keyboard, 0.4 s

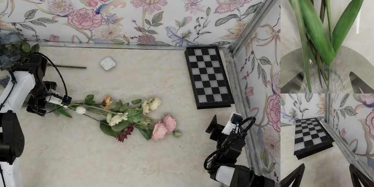R 419 908 347, 33 32 89, 94 -2 -34, 95. L -313 944 417, 0 100 -3, -18 -3 -98, 95. Camera 989, 7 89 45, 100 -8 0

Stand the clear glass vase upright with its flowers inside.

L> f4 s1
